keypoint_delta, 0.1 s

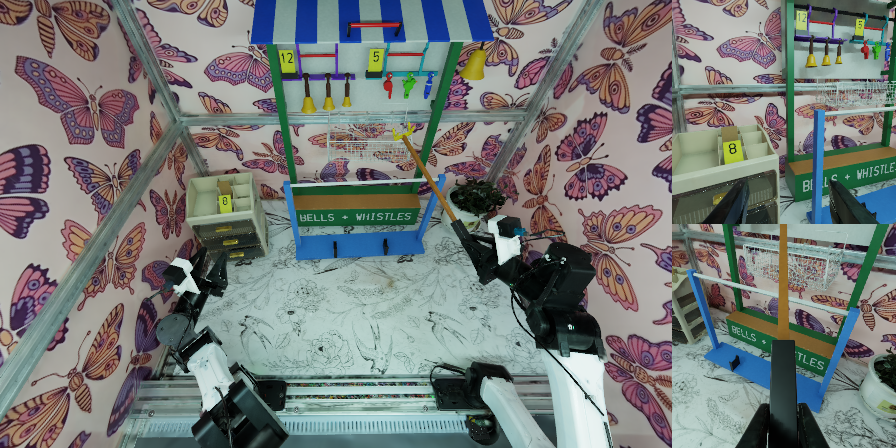R 303 522 370, -45 24 86, 87 -6 48, 17. L -305 575 370, 26 -27 93, 96 1 -27, 50. Camera 903, -1 78 63, 100 1 0

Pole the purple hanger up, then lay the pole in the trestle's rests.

R499523504482521474448523465 L500500500505500499496500501
